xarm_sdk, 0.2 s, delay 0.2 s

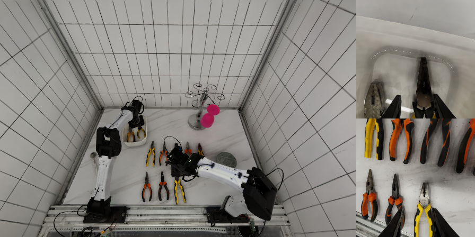R 192 -50 97, 26 27 -93, 16 -96 -24, 41. L 552 235 30, 30 9 -95, 33 -94 1, 41. Camera -116 -55 899, 65 0 -76, 0 -100 0
right.set_servo_cartesian([192.2, -50.4, 97.4, -165.6, -16.8, 5.3])
right.set_gripper_position(369)
left.set_servo_cartesian([552.1, 235.0, 30.1, 179.3, -18.1, 19.5])
left.set_gripper_position(373)

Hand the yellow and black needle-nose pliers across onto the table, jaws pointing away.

right.set_servo_cartesian([194.2, -47.9, 116.7, -163.9, -19.1, 4.7])
right.set_gripper_position(378)
left.set_servo_cartesian([554.1, 232.7, 30.9, 180.1, -18.8, 19.1])
left.set_gripper_position(379)
